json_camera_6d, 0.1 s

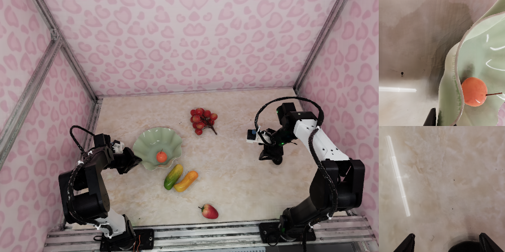R 298 102 918, -35 49 80, 17 -81 57, 66. L -225 156 990, 57 13 81, 58 -76 -28, 10. Camera 949, -3 -57 -82
{"right": {"position": [0.298, 0.102, 0.918], "rotation": [-0.922, -0.331, -0.203, 0.165, -0.807, 0.567], "gripper": 0.066}, "left": {"position": [-0.225, 0.156, 0.990], "rotation": [-0.581, -0.635, 0.510, 0.584, -0.761, -0.283], "gripper": 0.010}}

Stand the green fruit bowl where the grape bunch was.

{"right": {"position": [0.298, 0.102, 0.918], "rotation": [-0.922, -0.330, -0.203, 0.164, -0.807, 0.567], "gripper": 0.067}, "left": {"position": [-0.217, 0.112, 0.941], "rotation": [-0.549, -0.662, 0.510, 0.600, -0.737, -0.312], "gripper": 0.000}}
